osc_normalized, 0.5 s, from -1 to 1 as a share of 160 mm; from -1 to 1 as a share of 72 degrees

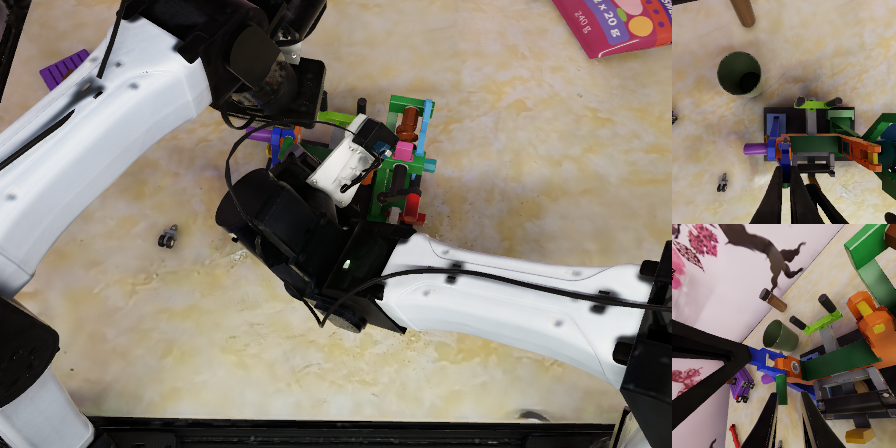R 325 59 158, 90 13 -42, -23 -68 -70, 22. L 375 76 198, 42 -10 -90, -22 -98 0, 7. Camera -2 12 712, 41 1 -91, 1 -100 -1

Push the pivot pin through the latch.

[-0.003, -0.002, -0.002, -0.003, 0.003, 0.002, 0.53, 0.000, 0.000, 0.000, 0.000, 0.000, 0.000, 1.00]
